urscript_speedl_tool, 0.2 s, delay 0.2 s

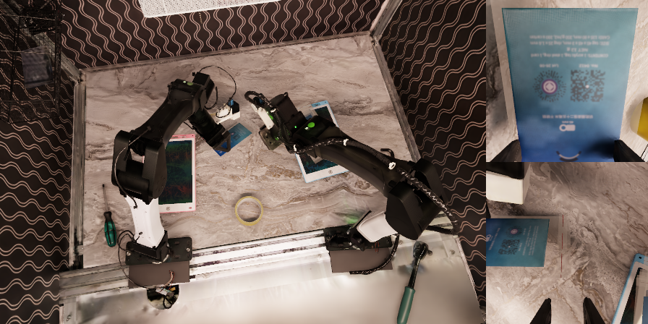R 59 793 358, -35 83 43, 78 0 63, 27. L -84 845 337, 39 89 -24, 58 -43 -69, 75. Camera 918, -1 95 31, 100 2 0

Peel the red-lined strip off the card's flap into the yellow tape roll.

speedl(in_tool([0.000, 0.000, 0.000, 0.00, 0.00, 0.00]), a=5) # right
rq_move(182) # right
speedl(in_tool([0.001, 0.003, -0.002, 0.00, 0.00, 0.00]), a=5) # left
rq_move(76) # left
